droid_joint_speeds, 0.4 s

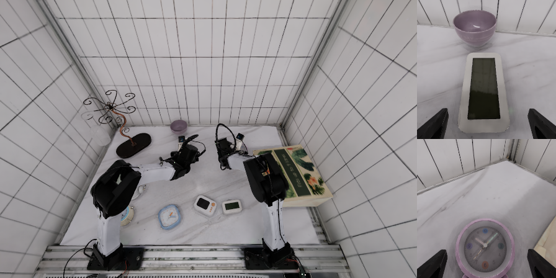R joints 22 123 74 2 51 40, 503 -238 60, 69 -55 -46, -62 -79 1, 92. L joints -38 119 72 6 -38 -29, 471 69 76, 85 11 -52, 14 -99 2, 89. Camera -54 -59 800, 65 0 -76, 0 -100 0

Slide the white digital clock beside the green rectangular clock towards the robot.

[0.00, 0.00, 0.00, 0.00, 0.00, 0.00, 0.00, 0.00, 0.00, 0.01, -0.02, -0.01, -0.01, 0.03]
